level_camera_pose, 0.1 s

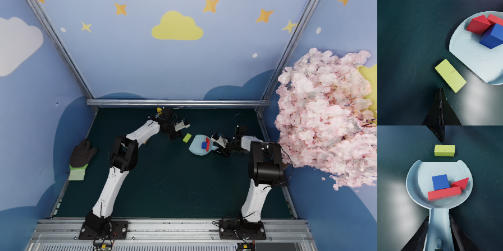R 171 862 488, -65 72 26, 42 5 91, 32. L -37 871 590, 57 80 17, 33 -3 -94, 0. Camera 894, 1 79 61, 100 -1 0
R543716372435572526542505591032 L491718397557580517533497406000

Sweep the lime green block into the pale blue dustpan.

R544716375437571530544501590000 L491719399557580520535499406000
